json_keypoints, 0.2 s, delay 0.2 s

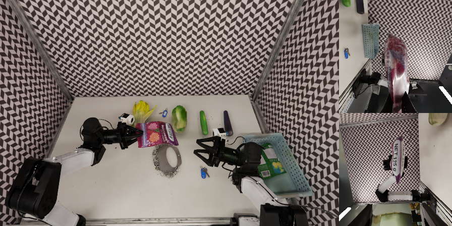R 254 -153 235, 29 96 2, -7 5 -100, 65. L 314 64 237, 5 -100 2, 13 3 99, 11. Camera -109 -48 883, 64 0 -77, -1 -100 -1
{"right": {"points": [219.1, -268.1, 232.2, 257.2, -155.4, 277.3, 251.2, -151.4, 193.0]}, "left": {"points": [307.8, 183.4, 234.3, 316.3, 64.1, 252.2, 312.3, 63.2, 221.3]}}

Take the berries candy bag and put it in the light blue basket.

{"right": {"points": [219.2, -268.2, 232.2, 257.2, -155.5, 277.9, 251.3, -151.4, 192.6]}, "left": {"points": [310.9, 166.1, 222.8, 314.4, 46.1, 235.9, 309.2, 46.0, 210.6]}}
